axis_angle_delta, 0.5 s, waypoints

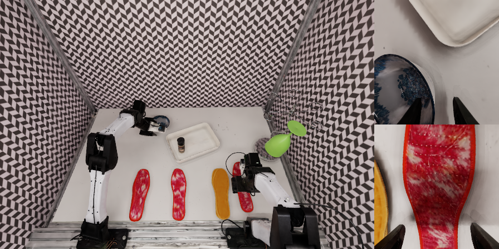R 201 -310 25, 17 0 -99, 2 -100 0, 83. L 526 135 48, 26 -43 -87, -89 24 -38, 42. Camera -117 -56 896, 63 1 -78, -1 -100 -2

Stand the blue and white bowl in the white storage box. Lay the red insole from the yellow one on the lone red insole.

right position: -0.5 0.0 -1.5; rotation: -0.18 0.98 0.11 1.1; gripper: 7.8
left position: 0.7 -0.4 -0.5; rotation: 0.25 -0.86 0.43 1.4; gripper: 1.6
